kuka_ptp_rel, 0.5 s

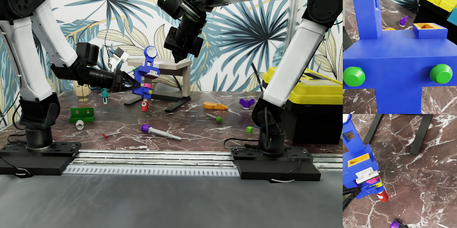R joints 68 70 64 -49 34 66, 202 -57 239, 68 25 -69, -2 -93 -36, 0. L joints -18 79 20 36 43 -4, 274 89 137, 41 -87 -28, -80 -48 35, 26. Camera -658 -73 354, 95 4 -32, 4 -100 0

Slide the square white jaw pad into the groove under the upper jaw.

R: PTP_REL {A1 1.16, A2 -4.59, A3 -9.59, A4 18.55, A5 5.30, A6 7.58}
L: GRIP(0.0)
